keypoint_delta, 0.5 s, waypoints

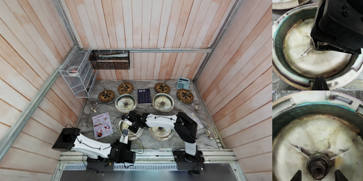R -47 861 336, -36 92 18, 44 0 90, 45. L -78 839 248, 22 60 77, 96 -1 -26, 0. Camera 907, -1 77 64, 100 2 0

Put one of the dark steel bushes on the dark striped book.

R498507501497501496501501504 L500505501497503499497502499
